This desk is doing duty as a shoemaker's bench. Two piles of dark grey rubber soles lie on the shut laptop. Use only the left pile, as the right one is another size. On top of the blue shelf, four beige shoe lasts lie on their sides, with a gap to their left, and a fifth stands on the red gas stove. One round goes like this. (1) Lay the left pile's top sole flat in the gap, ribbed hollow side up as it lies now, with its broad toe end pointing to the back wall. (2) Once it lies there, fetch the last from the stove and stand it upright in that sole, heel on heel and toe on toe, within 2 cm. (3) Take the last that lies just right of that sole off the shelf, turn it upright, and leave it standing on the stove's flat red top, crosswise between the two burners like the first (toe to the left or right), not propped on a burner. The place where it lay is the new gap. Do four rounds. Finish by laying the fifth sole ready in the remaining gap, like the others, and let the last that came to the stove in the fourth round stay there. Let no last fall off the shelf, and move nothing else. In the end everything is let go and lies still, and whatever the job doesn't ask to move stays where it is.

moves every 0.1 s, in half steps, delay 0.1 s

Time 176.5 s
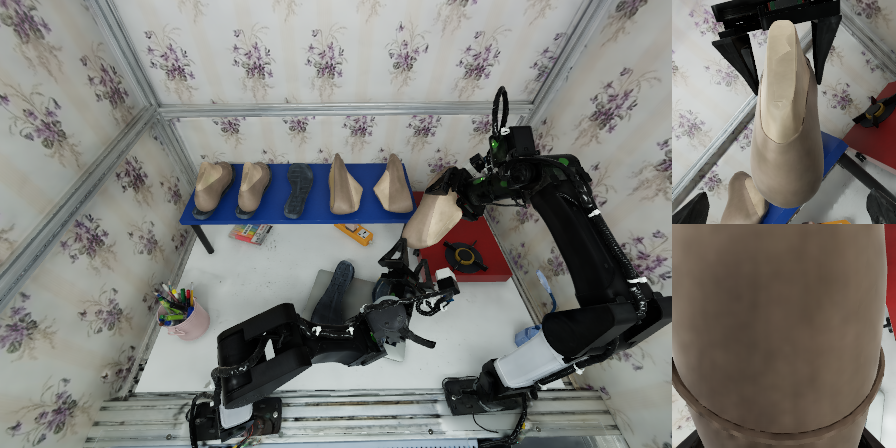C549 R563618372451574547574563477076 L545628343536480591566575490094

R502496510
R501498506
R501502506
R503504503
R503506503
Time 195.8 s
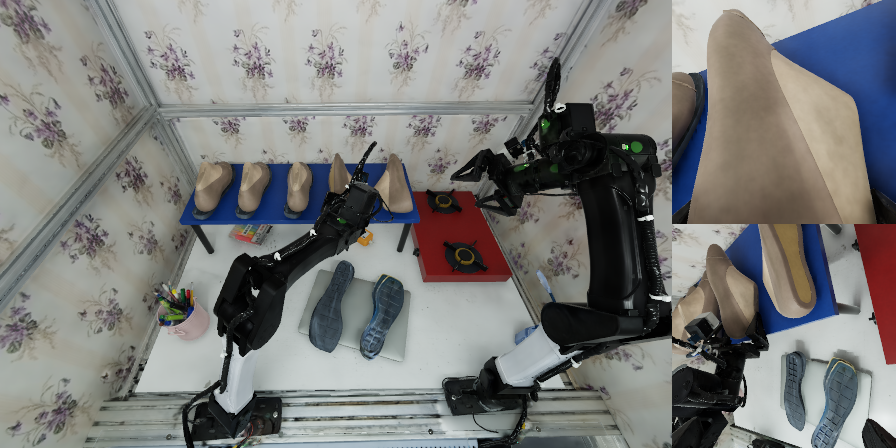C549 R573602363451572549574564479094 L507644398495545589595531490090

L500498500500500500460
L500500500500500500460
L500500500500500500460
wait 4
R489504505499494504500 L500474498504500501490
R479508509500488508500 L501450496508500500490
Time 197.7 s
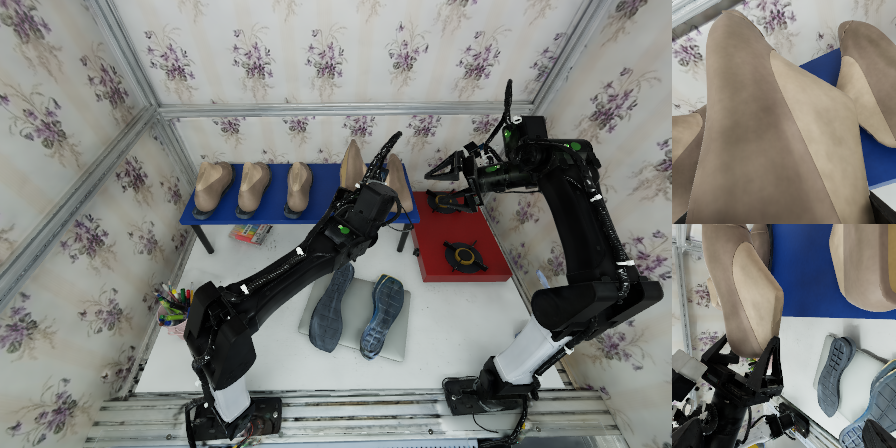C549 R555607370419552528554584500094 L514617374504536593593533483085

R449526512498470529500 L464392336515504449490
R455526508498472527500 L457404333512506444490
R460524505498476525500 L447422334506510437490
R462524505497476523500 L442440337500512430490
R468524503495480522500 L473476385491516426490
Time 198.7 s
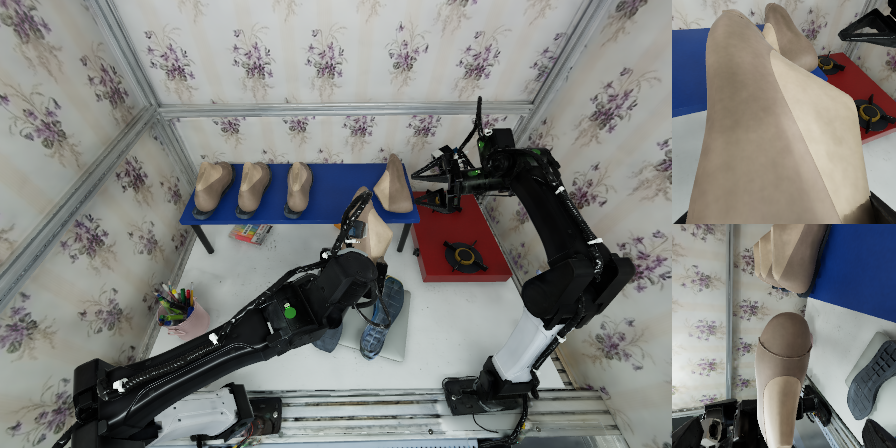C549 R547609372406532512533594511094 L516623336539544581592486464085

R486522501493492506500 L552450564515508451490
R486522501493494504500 L544436558520508452490
R486522501493494504500 L535428545523506456490
R490522502492494502500 L527426537524504460490
R495518503494496501500 L519422522523502466490
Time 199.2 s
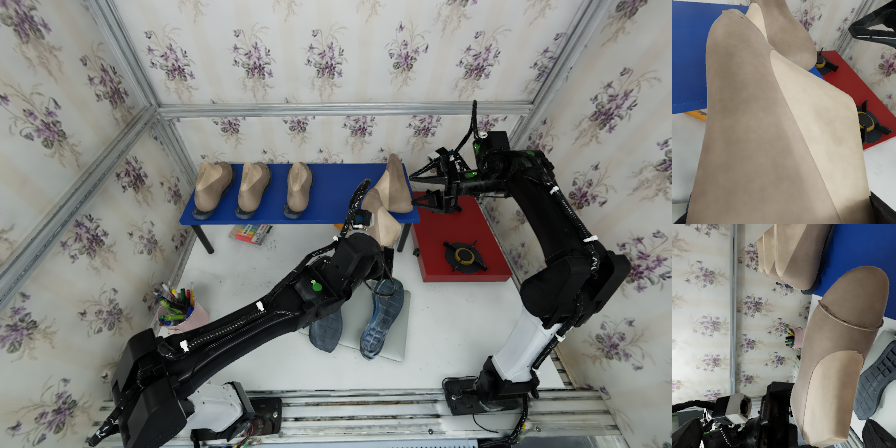C549 R545611372405529509530595511094 L523631348545544577589475462085

R498508500 L513418513523502468490
R499496494 L508414508524500470490
R501492494 L508414506524498470490
R501494494 L504416507522498472490
R501494494 L504418507522498472490
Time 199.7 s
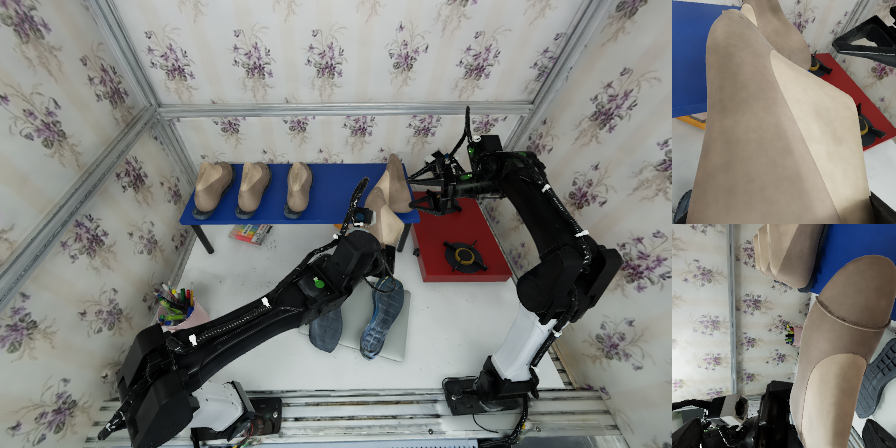C549 R544613373405529507530595509094 L525632350548543576588473460085

R501492496 L503422505521498475490
R501494496 L501426504521498475490
R501494496 L501432504517498478490
R501492498 L501442504514498482490
R500494498 L501458506511498487490
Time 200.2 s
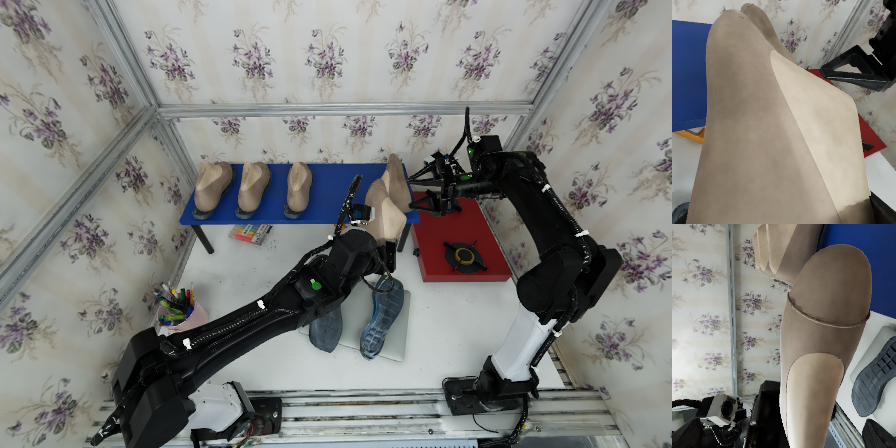C549 R544614373405529507530595508094 L525625350551534579585468459085

R500494498 L501476506506498492490
R501494498 L503490503
R500494498 L500496502
hold
hold
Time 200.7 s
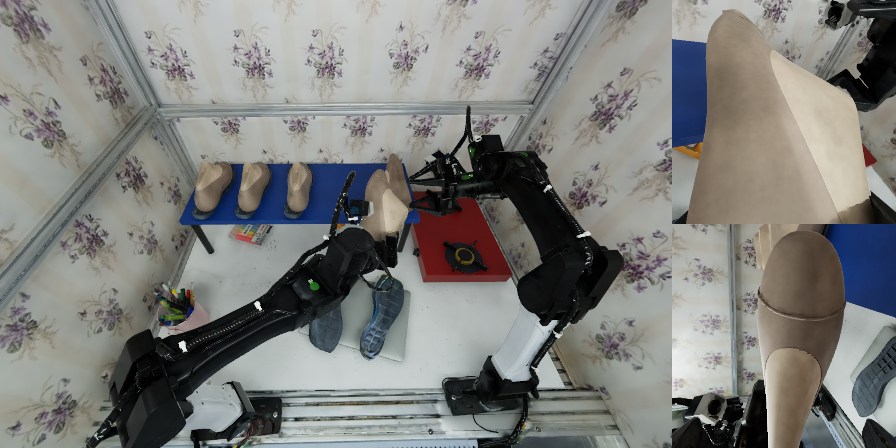C549 R545613372405529507530595509094 L525622351552529581584466458085

hold
hold
R495506503500502500500
R488512503500504500500
R480522503498508500500
R475528506498510499500
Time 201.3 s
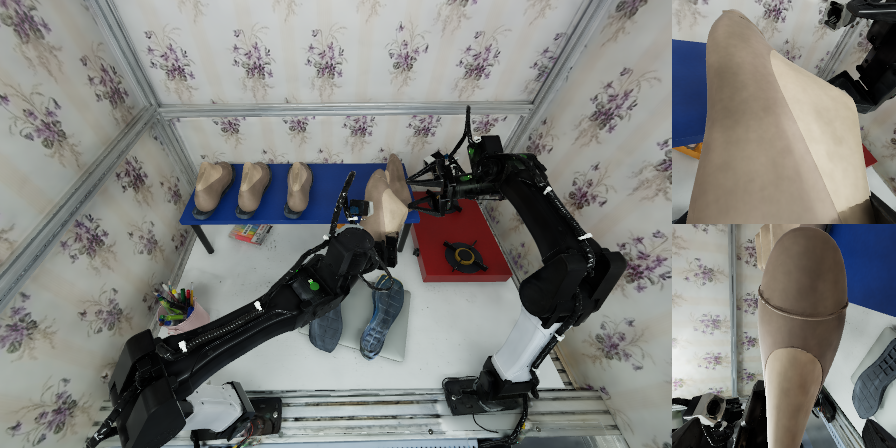C549 R543613371404528507529595509094 L525622351551529581584466458085

R464530514500510498500
R456530524501510498500
R447530529503510497500
R440528532503512497500
R442522532503512497500
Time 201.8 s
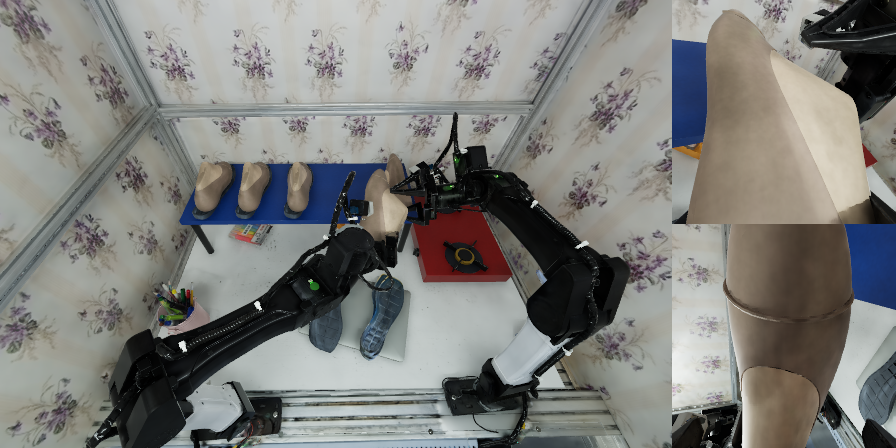C549 R532620370404528507529596506094 L525622351551529581584466458085

R444516533505512497500
R458512532506512499500
R468516532503512497500
R484520528500510498500
R489518523499508496500 L505500497
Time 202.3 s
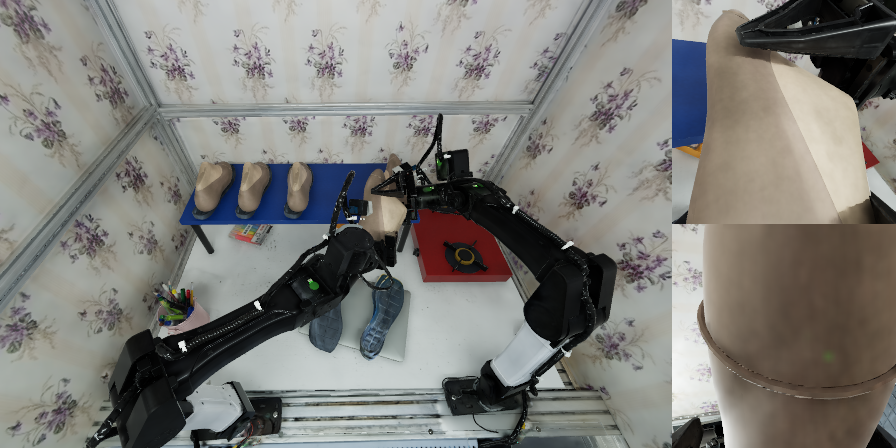C549 R524620372404528509529595508094 L525622351550529581585466459085

R492520518499506496500 L507500494
R492522518497506497500 L507502494
R493522516 L507502496
R493522516 L505502497
R493522514497502497460 L503502497
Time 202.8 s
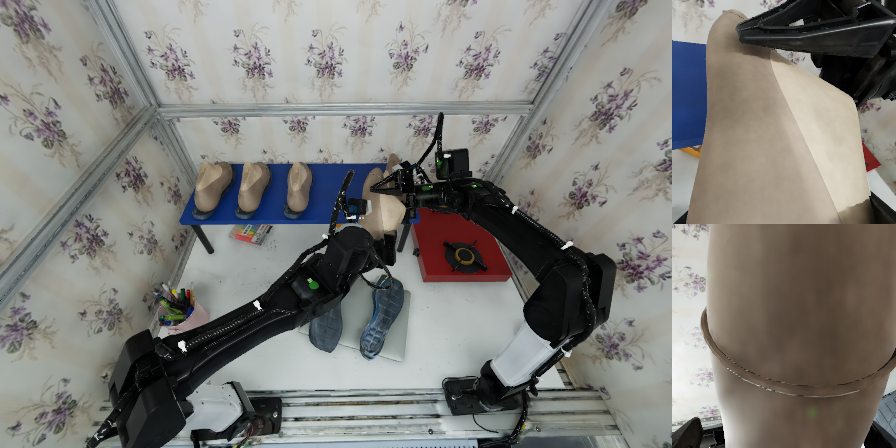C549 R524620373405528512529595508094 L524621352550529582585466460085

R494520510497502497460 L503502497
R495512503498500499460 L507508496
R496510501500500498460 L511506495501506504490
R496510501500500498460 L511504495501506504490
R496510501500500498460 L509504496501506504490
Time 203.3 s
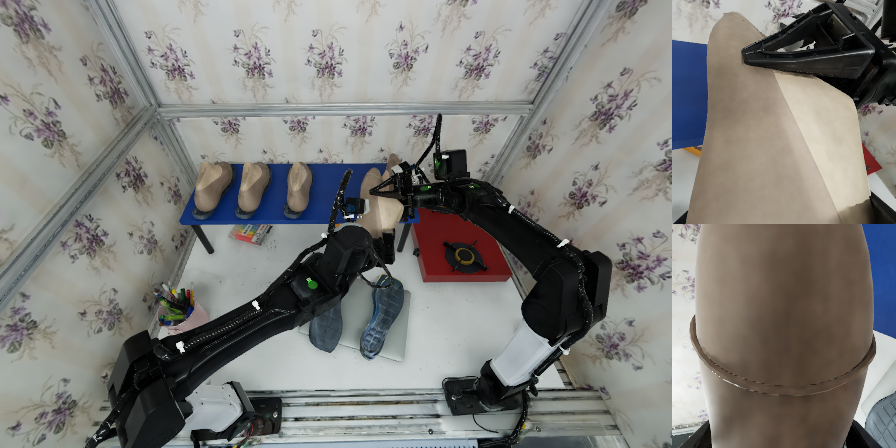C549 R524621374405528512529595508074 L523621352549529582586465462085

R496510501 L509504496501506504490
R496508501 L509504496501506504490
R498508500 L511504495501506504490
R498506499 L511504495500506502490
R498506499 L509504496502506501490
R500506498 L509504496502506501490
R498506499 L509504496
R498506499 L509504496
R500506498 L509502496
R500506498 L509502496
R500506498 L509502496
R498506499 L509502496
R498506499 L509502496
R500506498 L509502496502506501514
R500506498 L509502496502506501511
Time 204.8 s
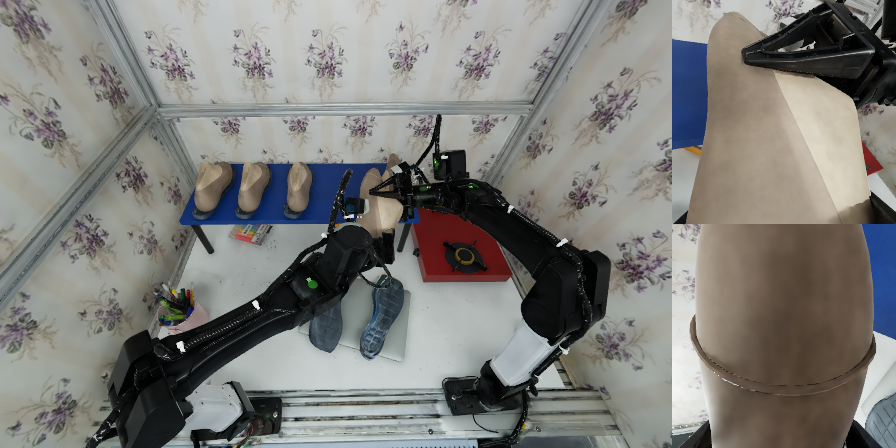C549 R524622374405528512529595507074 L523621352548529582586465462085

R500506498 L509502496502506501510
R502496501 L507502496
R502490501 L505498497498500492500
R502490501 L505498497498500492500
R502490501 L493492477498500492500
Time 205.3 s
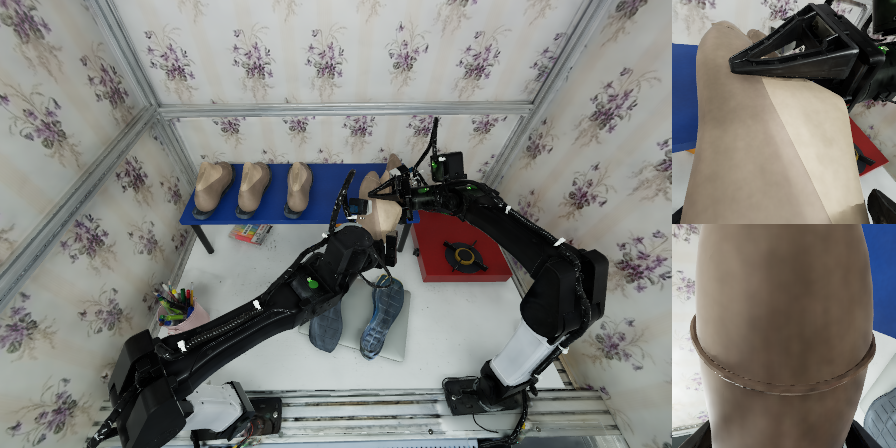C549 R523624374405530511530595505074 L524622352549530582586470459095

R502490501 L479484455498500492500
R502490501 L456474424496500493500
R503488505 L432464401497498495500
R508490517506508501490 L394474434495498513500
R512492524508510498490 L364500480490498535500
R511486514505506503490 L332558527479494562500
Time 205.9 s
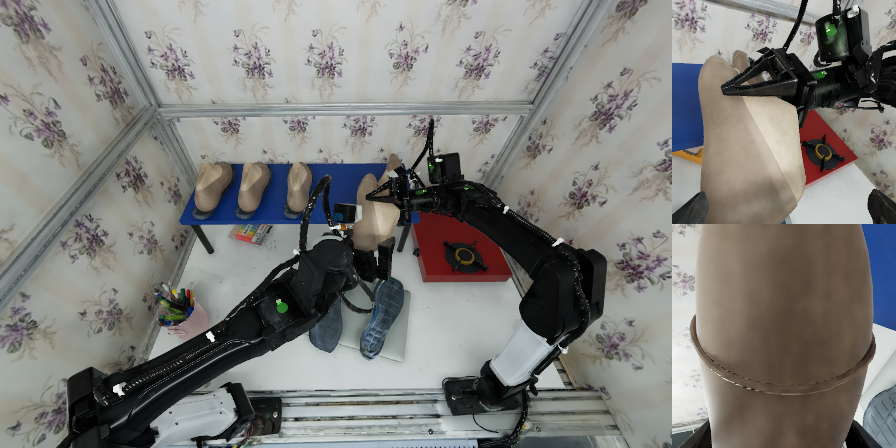C549 R522625374406532511532594505074 L517607338558519580580468450095

R507470494504496507490 L309616552466488584500
R522450491495504505490 L305646528452494587500
R544438494486514501490 L307646499447502580500
R580416490472532492490 L310636468445506564500
R609396481463548484490 L319630445444510552500
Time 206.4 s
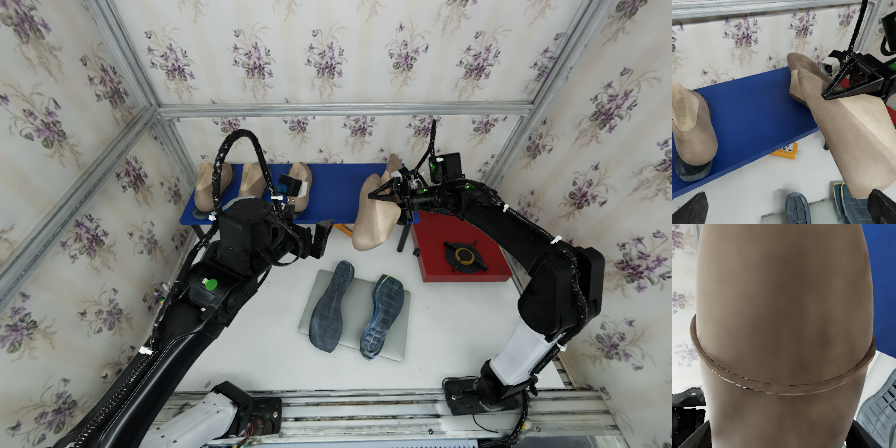C549 R527626378409537518537593496074 L480606350546535581587499451095

R636390456454560478490 L345622433446512535500
R650398430447568475490 L370614427449512520500
R664438417438572473490 L399600425454510504500
R669480416430576473490 L417588425458508495500
R672528436428576473490 L437576430462504488500
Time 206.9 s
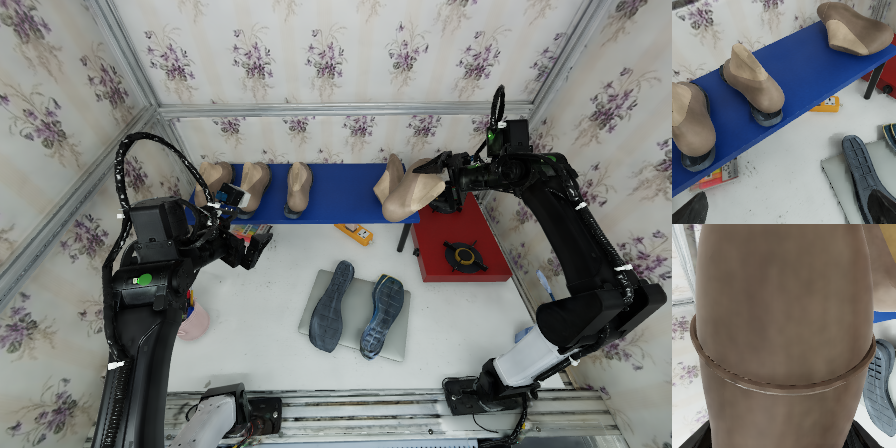C549 R554608375428554542541583463074 L454610345544544578583512446095

R668558455429574475490 L448570436463500484500
R655580487433566478490 L464566443463496480500
R641592515438560481490 L471562447462492478500
R619610546443552484490 L483564455460490478500
R604616560447546485490 L489568460456488479500
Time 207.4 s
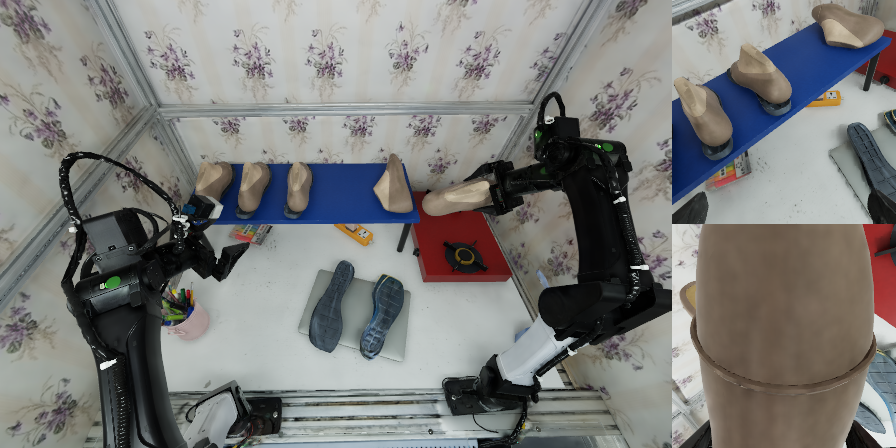C549 R587619375460580545525557422074 L445609341549540577579517441095

R585616567454538488490 L494570464454486480500
R571612568461534491490 L490570467452482478500
R558608556467530491490 L488570468452480478500
R550604546470526493490 L488570468450480479500
R540592532474522494490 L491570469452482480500
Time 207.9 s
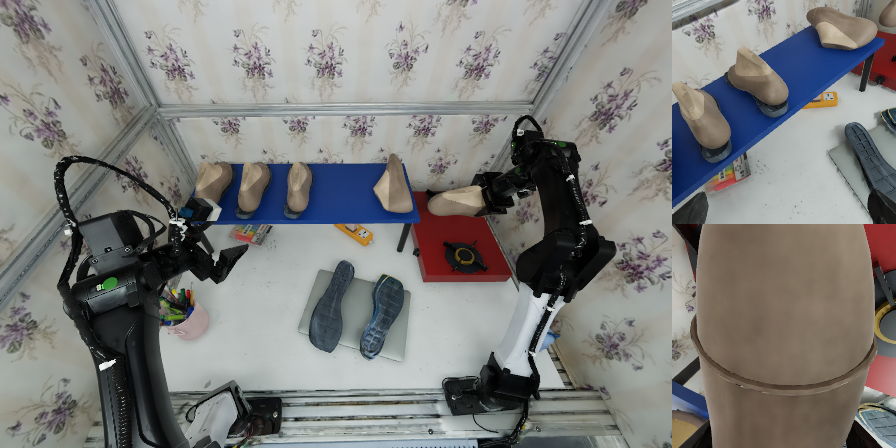C549 R604647393477593528509531405074 L445610339550540577579516440095

R535580527478518495490 L495564470457484481500
R528572514481516496490 L500554473463488484500
R521566510483514498490 L504544474470494486500
R513566501485510499490 L509534477477498489500
R505570497484506502490 L510524481484500491500
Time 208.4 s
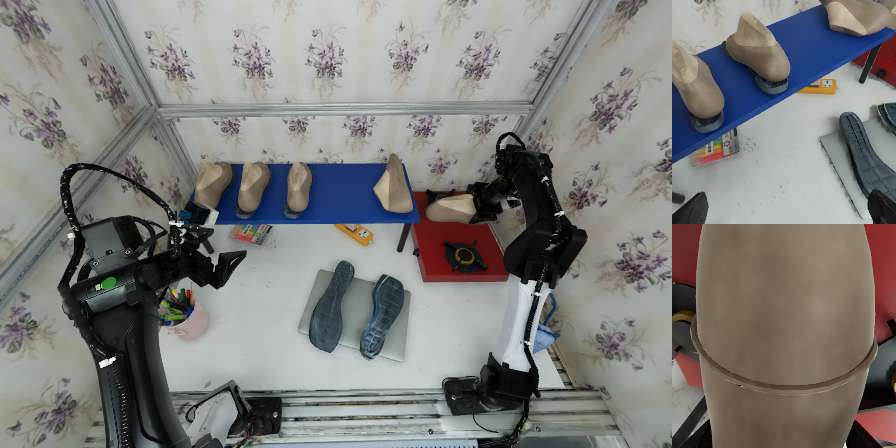C549 R610662401483596523502524403074 L443616337547548574583504445095

R500576492482506502490 L509516486488500493500
R500580490481504504490 L506508490493502496500
R497570488482504504490 L505502495
R496558484482502504490
R496536481484502504490 L502496501
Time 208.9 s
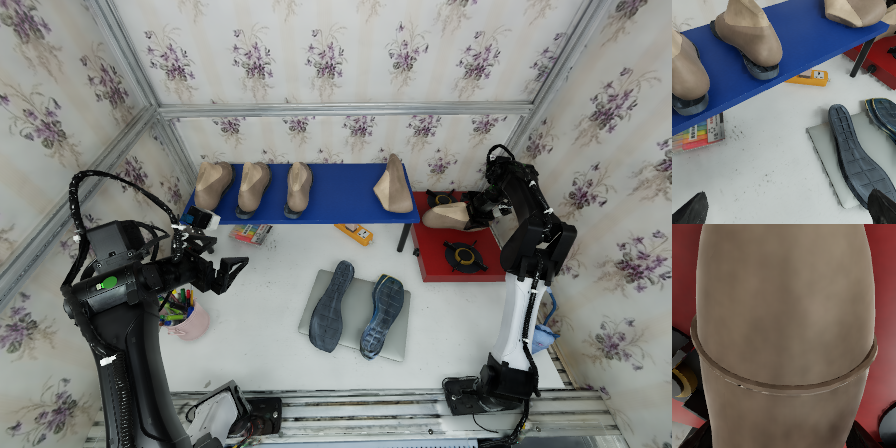C549 R610675403483597519501520402074 L444618335549551571583497445095

R495520477486502503490 L500494502
R494512475486502503490 L500494502
R494510473486502503490 L500494502
R495510470484502504490 L500494502
R495510468484502504490 L500494502
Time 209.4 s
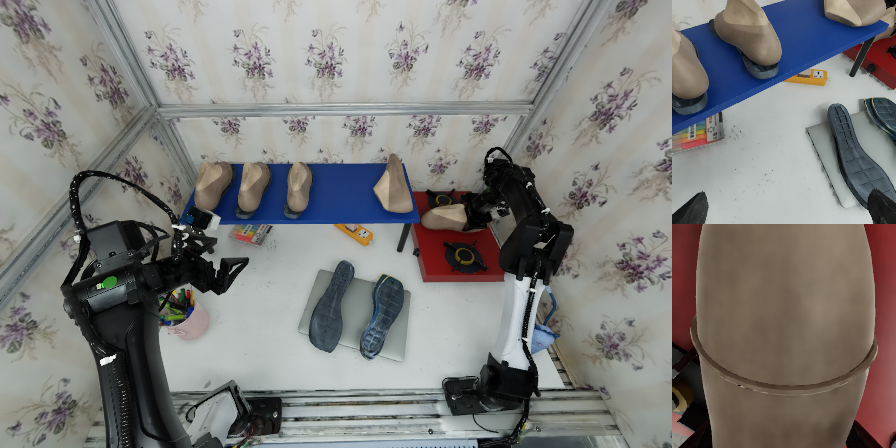C549 R610676404483597520501520402074 L444618335549551571583497445095

R495510470484502504490 L500494502
R494510475486502503490 L500494502
R496508481490502502490 L500494502
R497506488 L500494502
R498504490 L500494502
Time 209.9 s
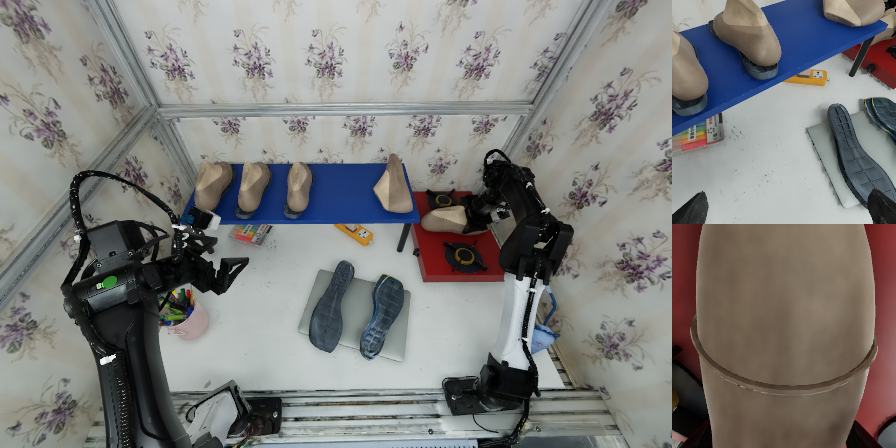C549 R610677402483597516500516401074 L444618335549551571583497444095

R498504492 L500496502
R498504492 L500496500
R498504492
R498504492
R498504492
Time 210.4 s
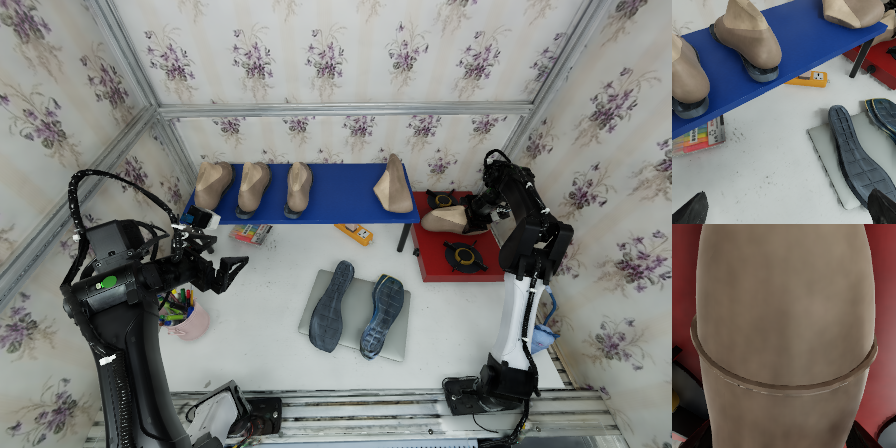C549 R610677402483597516500516401074 L444618336549550571583498444095

R498504492
R498504492
R499504494
R499504494
R499504494
R500500498
R500496500
R500496500498500500522
R501496506500500500522
R503494512504500499520
R505494521508500498500
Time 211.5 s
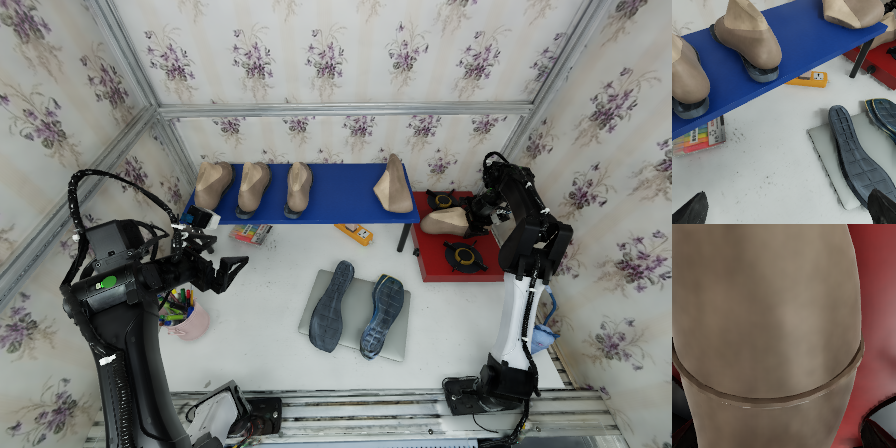C549 R609677398481598510499510400094 L444618336549550571583498444095

R509494529512498497500
R509494531511498495500
R513470520511498495500
R517450502507498496500
R511408493516498498500
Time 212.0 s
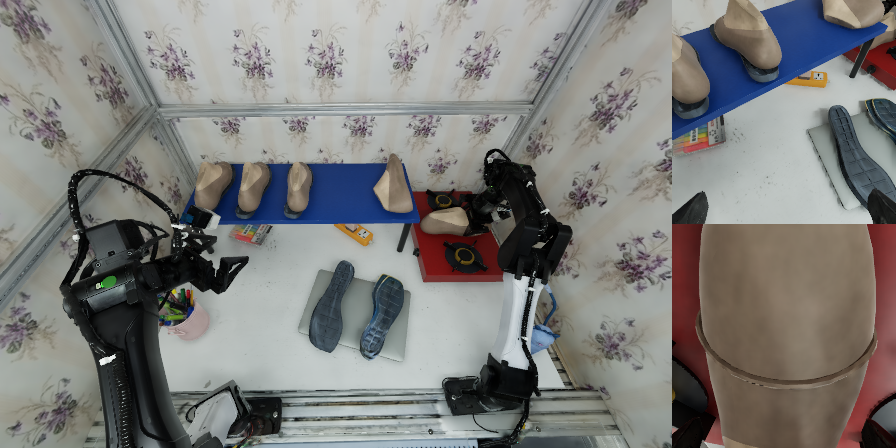C549 R609674401481597514499514401094 L444618336549550571583498444095

R506374490524498499500
R466356475527494494484
R428332463533488490484
R401336435527482485490
R384358416519480483500
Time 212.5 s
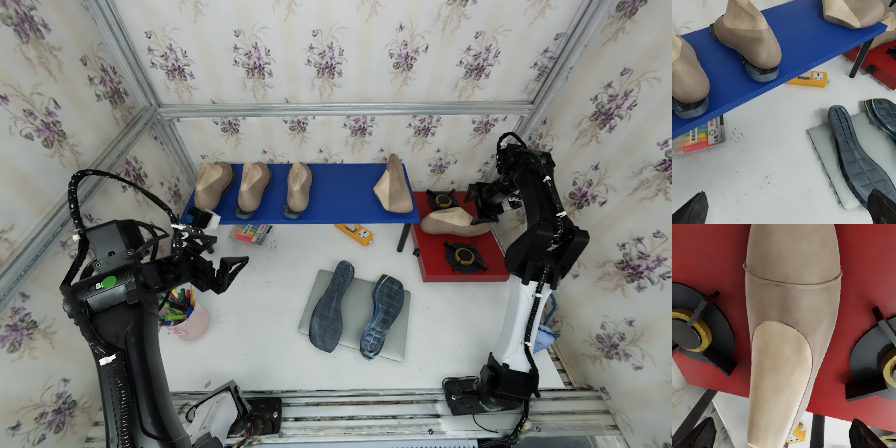C549 R606655396482596523501523403079 L444618336549550571583498444095

R390396398510480479500
R404422385503482477500
R400452388501476467500
R388470397503470460500
R373502422504464454500
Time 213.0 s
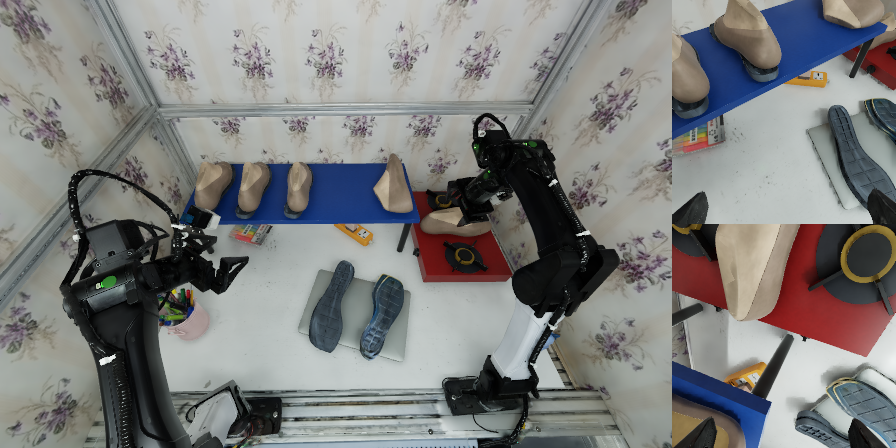C549 R577636374490597524527525407079 L444618336549550571583498444095

R370528446505462450500
R376548471509464449500
R380560487513466450500
R380574495517466451500
R376580496522466452500
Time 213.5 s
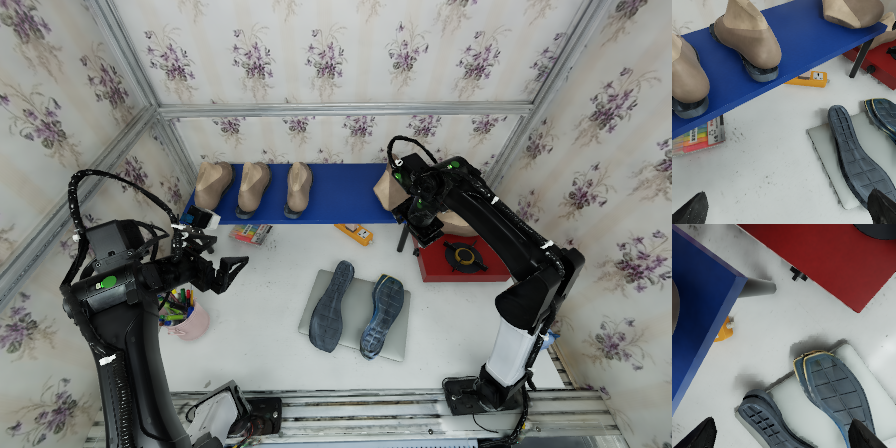C549 R546646363510597524561513422079 L444618336549550571583498444095

R376574486527466455500
R377568481530466460500
R389558472531468466500
R399552470532470470500
R415542470533474474500
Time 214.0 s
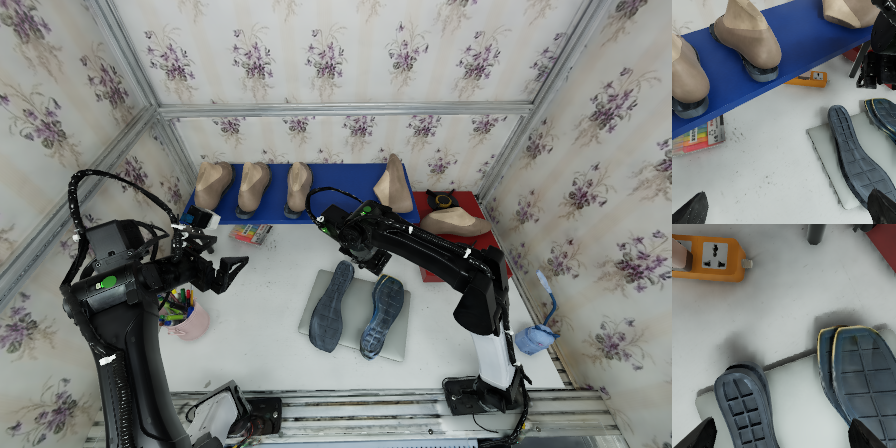C549 R521660355523590536580504441079 L444618336549550571583498444095

R425536470531478476500
R441528475528482481500
R450520481525484486500
R460506489525488492500
R468500493523490495500
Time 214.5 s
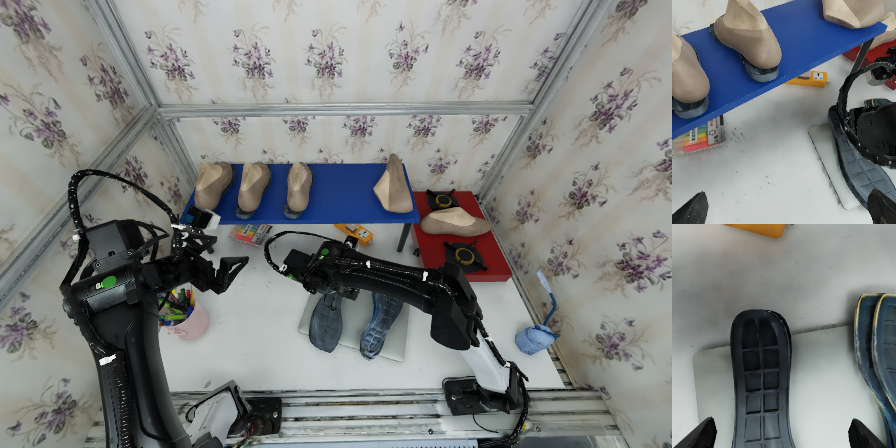C549 R506670345527582550590498456079 L444618336549550571583498444095

R480496501519494496500
R489494507516496496500
R496494511512500497500
R496490511512500499500
R496492511512500499500
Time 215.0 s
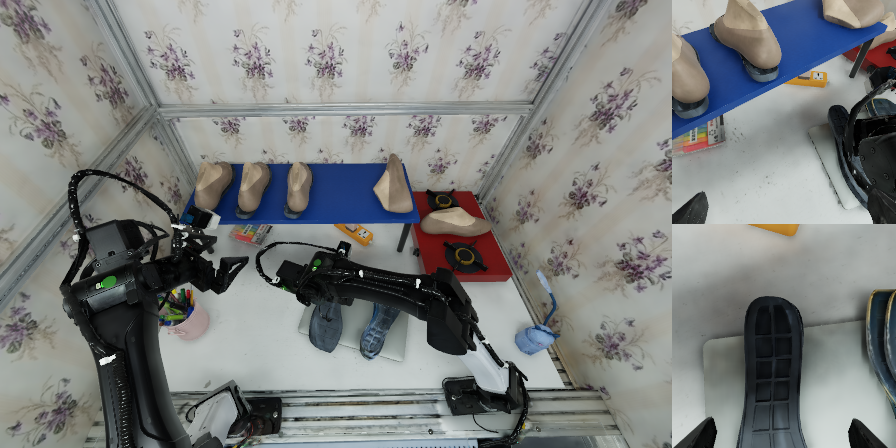C549 R504671344526580554591499458079 L444618336549550571583498444095

R498492511512500497500
R498492509510500498500
R497496503
R496496501
hold
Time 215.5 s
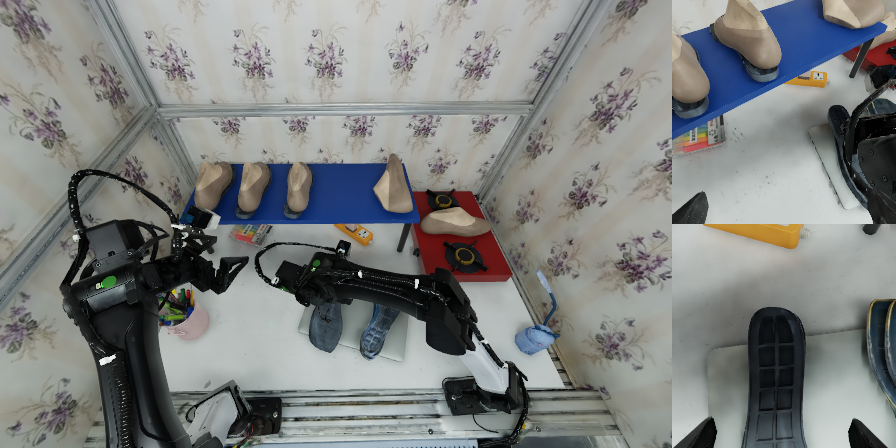C549 R504670345527577558591500458079 L444618336549550571583498444095

hold
hold
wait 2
R505516513509500496500
R506528527522500489500
R510552537531500485500
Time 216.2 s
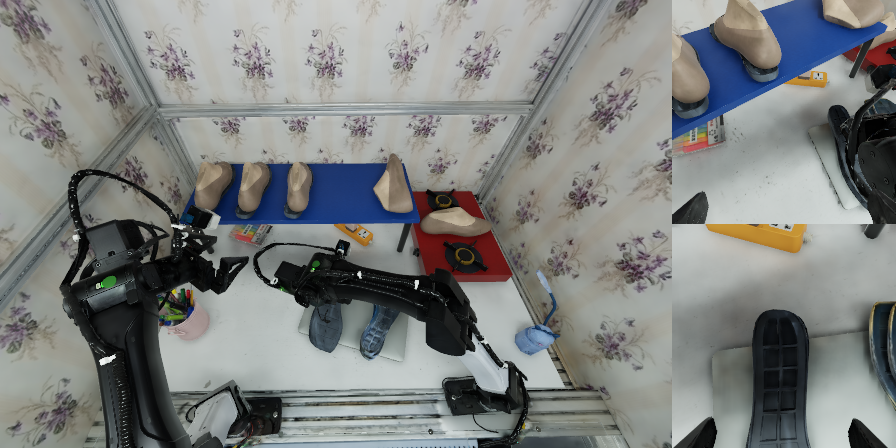C549 R503670347527574561591502458078 L444618336549550571583498444095

R513570540538502479500
R511572528533500484500
R503562520530500489500
R501544512524500497500
R498532509518500500500
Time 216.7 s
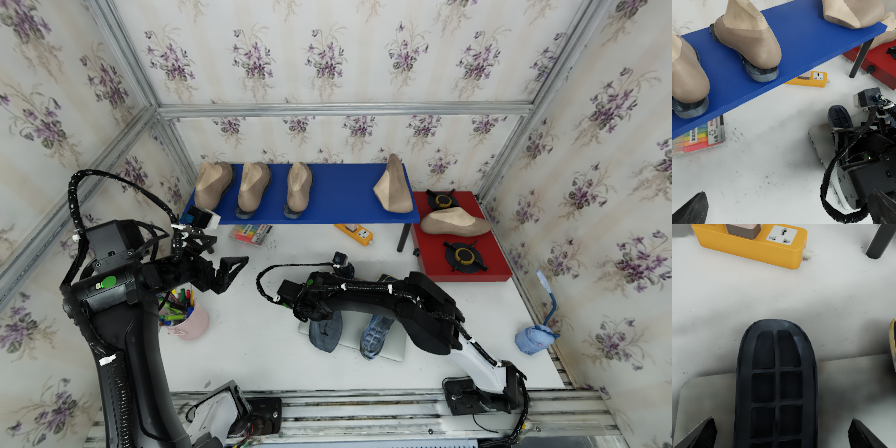C549 R505683351535559573591499458078 L444618335549550571583498444095

R503520505512500499500
R505512503508500498500
R506508501
R508508498
R510508498
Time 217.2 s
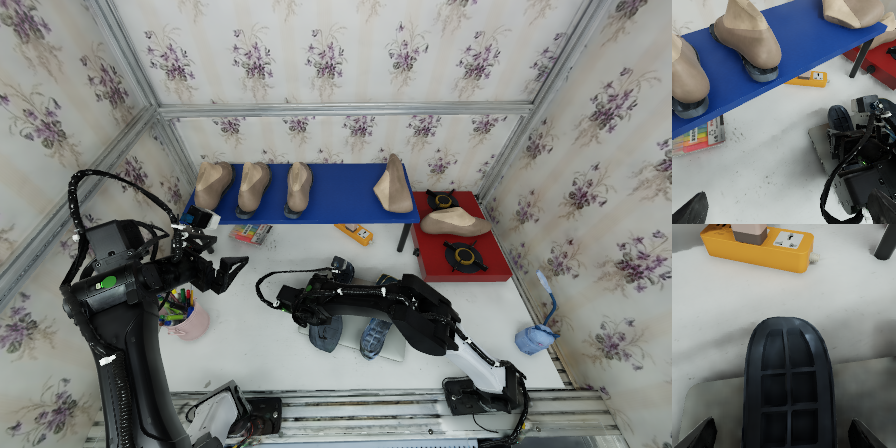C549 R504685353534556576591503458078 L444618335549550571583498444095

R509510496
R507508496499500496460
R505506497500500498460
R504502499500500498460
R502502500500500498460
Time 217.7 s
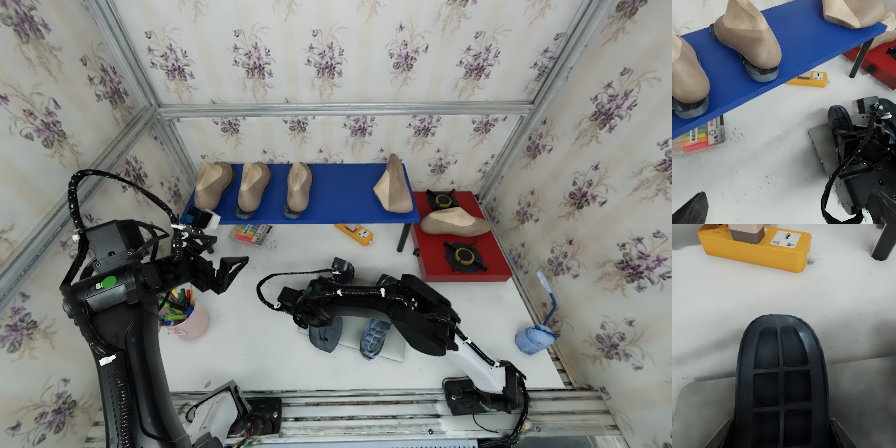C549 R505686352535555576591501458053 L444618335549550571583498444095

R502502500500500498460
R502502500500500498460
hold
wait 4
R502476500496500501490 L504496499502502501486
R502450500492500502490 L508492498503506503486
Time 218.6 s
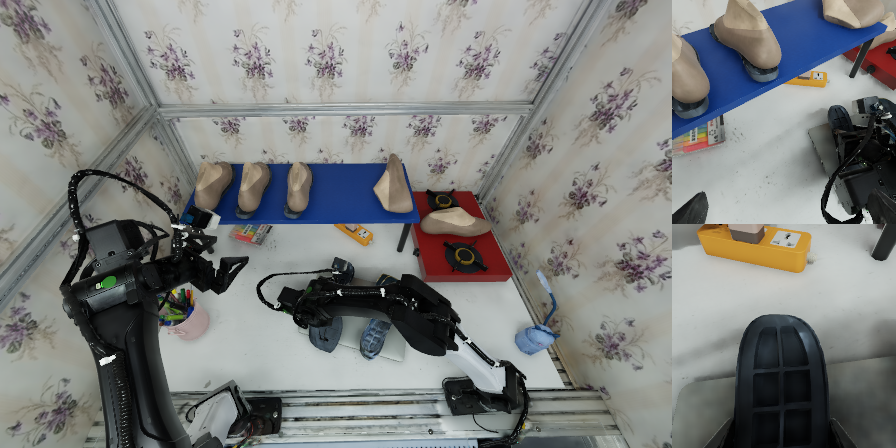C549 R505686352535555576591501458053 L444618335549550571583498444092

R504412499487500505490 L514488499505510505493
R500376500481500508490 L520484497506516507500
R515356501468492513490 L524482497506520509500
R542344503458484514490 L530482495506524509500
R581370494445468509490 L533482492509526510500
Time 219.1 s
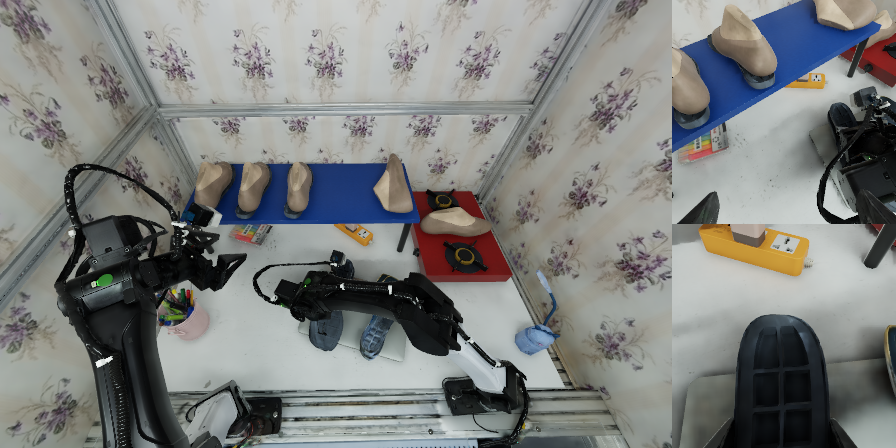C549 R505677351535562570591495460053 L446614335550550571580504440082

R601406485436452507490 L537482491509530510500
R578448474434432507490 L540478489511532512500
R533468472438416516490 L542474488513534511500
R476466477449402528490 L543476484513536511500
R444454480460394538490 L543476484513536511500
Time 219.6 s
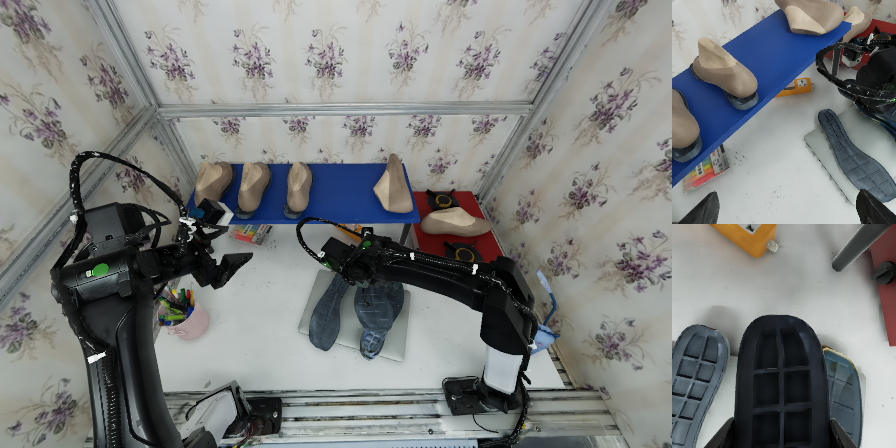C549 R526666349522585548598481489053 L452608334558549566568515429082

R421432487473390545490 L543478484512536509500
R412416492483388551490 L545480483512534509500
R405400495496386554490 L545484483512534507500
R399388497505386556490 L545484483512532507500
R396368501516386562490 L544488488510530506500
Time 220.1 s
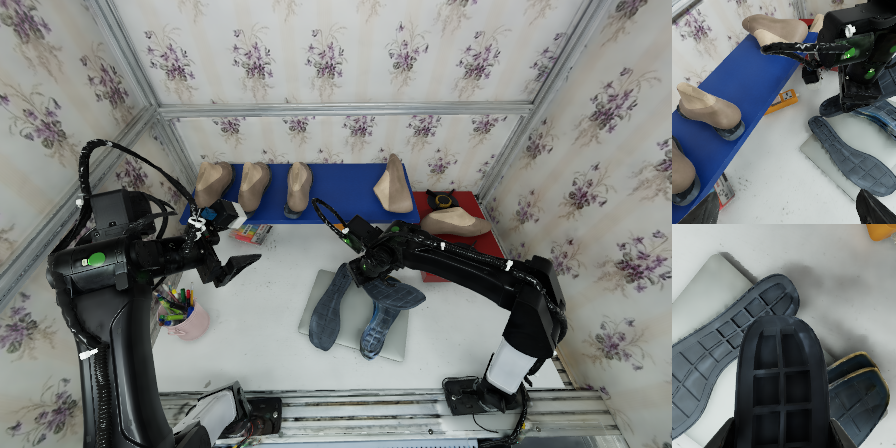C549 R518664347483595525585501553052 L460602331567547557550529418082

R394346504526386568490 L545490492510528506500
R401332506537390572490 L546496496507526504500
R408326503544392574490 L546500502507522504500
R418320498552394574490 L539506509505516505500
R425312495557398577490 L533512517503510503500
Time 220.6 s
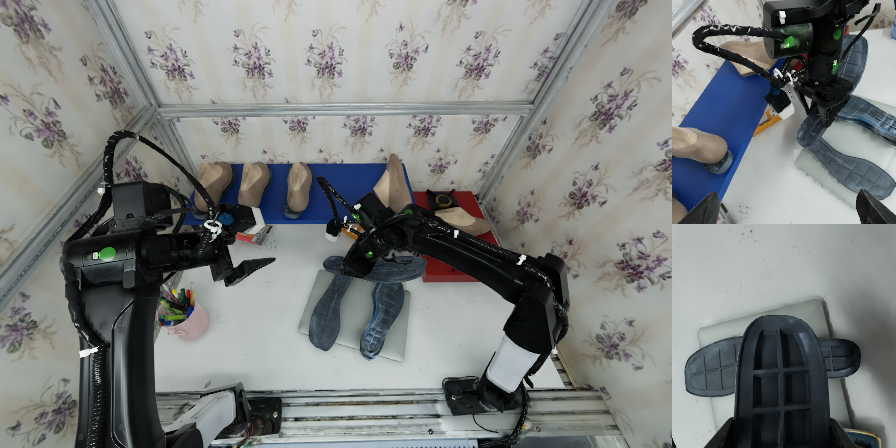C549 R507653348452587513544512589053 L468600329574546549536535413082

R435310492561406576490 L523520521
R444312488563412576490 L520526524
R456320486562422572490 L516526523495496503500
R463326484559430569490 L515522521497496503500
R472336484556440563490 L515522521497494503500
